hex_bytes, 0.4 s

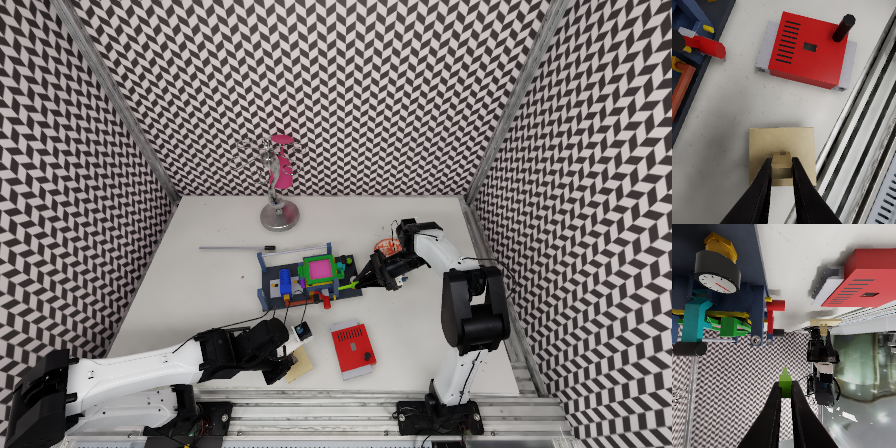R 56 733 398, -85 49 -18, 23 3 -97, 11. L -119 813 231, 45 86 24, 49 -1 -87, 20. Camera 880, -1 77 63, 100 1 0

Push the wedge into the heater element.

84C7A67508A780D832FFF7DE7F08408047F5806EAF
